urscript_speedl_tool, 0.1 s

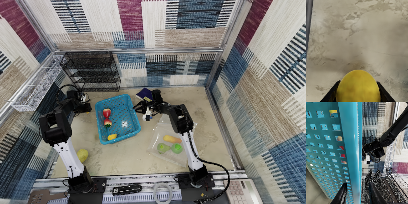R -143 776 545, -97 9 -23, -9 -100 0, 34. L -531 839 593, -4 89 45, 99 -2 13, 53. Camera 883, -2 79 62, 100 2 0

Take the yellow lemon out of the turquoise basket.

speedl(in_tool([0.000, 0.000, 0.000, 0.00, 0.00, 0.00]), a=5) # right
rq_move(162) # right
speedl(in_tool([-0.011, 0.001, 0.023, -0.04, -0.03, 0.01]), a=5) # left
rq_move(120) # left
